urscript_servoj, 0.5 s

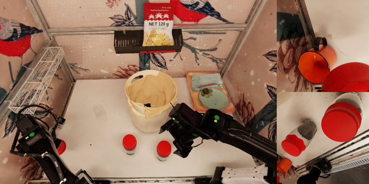R joints 56 70 75 -69 -9 107, 133 -66 238, 10 43 -90, -73 -58 -36, 93. L joints 47 55 56 -65 2 67, 150 460 192, 29 30 -91, -29 -88 -38, 4. Camera -125 50 876, 64 1 -77, -1 -100 -2
servoj([0.9813, 1.2291, 1.3038, -1.1991, -0.1486, 1.8644]) # right
rq_move(2) # right
servoj([0.8284, 0.9642, 0.9746, -1.1370, 0.0350, 1.1676]) # left
rq_move(245) # left

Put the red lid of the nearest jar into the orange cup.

servoj([1.0183, 1.3800, 1.4146, -1.3446, -0.0348, 1.9090]) # right
rq_move(0) # right
servoj([0.9224, 1.1302, 1.0211, -1.0297, -0.0311, 1.3139]) # left
rq_move(255) # left
